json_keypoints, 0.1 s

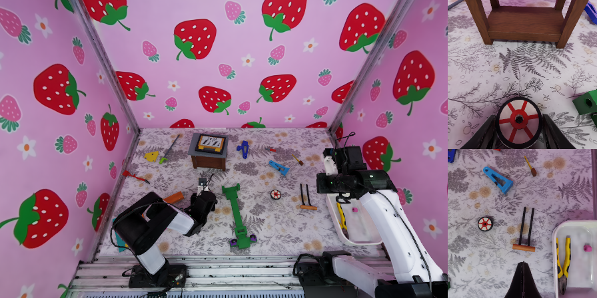R 259 -297 219, 49 -1 -87, 0 -100 1, 0. L 322 150 27, 84 -3 -55, -4 -100 -2, 49. Camera -122 61 885, 64 0 -77, -1 -100 -1
{"right": {"points": [199.5, -296.6, 323.5, 258.8, -287.3, 219.1, 258.8, -307.3, 219.3]}, "left": {"points": [221.2, 153.4, 93.0, 320.1, 115.8, 26.8, 323.1, 184.5, 28.1]}}

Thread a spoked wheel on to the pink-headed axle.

{"left": {"points": [219.6, 152.9, 89.6, 322.8, 139.7, 28.5, 323.0, 164.7, 28.6]}}
